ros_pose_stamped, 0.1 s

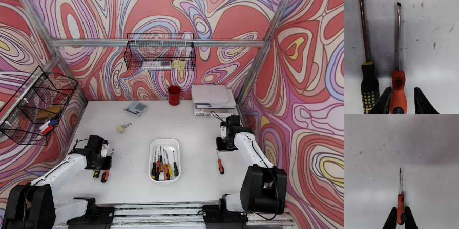R 290 -333 109, 25 0 -97, 0 -100 0, 11. L 226 283 46, 24 0 -97, -1 -100 0, 30. Camera -122 -57 883, 64 -1 -77, -1 -100 0
right_pose: {position: {x: 0.2898, y: -0.3327, z: 0.1088}, orientation: {x: 0.992, y: 0.000, z: 0.128, w: 0.000}}
right_gripper: {position: 0.0109}
left_pose: {position: {x: 0.2257, y: 0.2827, z: 0.0457}, orientation: {x: 0.992, y: -0.006, z: 0.123, w: 0.001}}
left_gripper: {position: 0.0301}

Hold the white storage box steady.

right_pose: {position: {x: 0.2897, y: -0.3327, z: 0.1088}, orientation: {x: 0.992, y: 0.001, z: 0.127, w: 0.001}}
right_gripper: {position: 0.0110}
left_pose: {position: {x: 0.2206, y: 0.2454, z: 0.0797}, orientation: {x: 0.984, y: 0.006, z: 0.178, w: 0.005}}
left_gripper: {position: 0.0289}
